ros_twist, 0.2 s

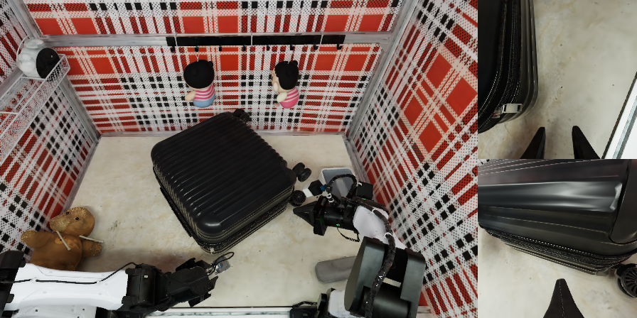R 275 -244 151, 39 81 -43, 84 -51 -19, 0. L 112 13 102, 48 -48 -73, -85 -46 -25, 27. Camera -122 -67 885, 64 0 -77, -1 -100 -1

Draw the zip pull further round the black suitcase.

right_twist: {linear: {x: 0.002, y: 0.020, z: -0.001}, angular: {x: 0.09, y: 0.02, z: 0.18}}
right_gripper: {position: 0.000}
left_twist: {linear: {x: 0.004, y: -0.007, z: -0.005}, angular: {x: -0.16, y: -0.36, z: 0.58}}
left_gripper: {position: 0.027}
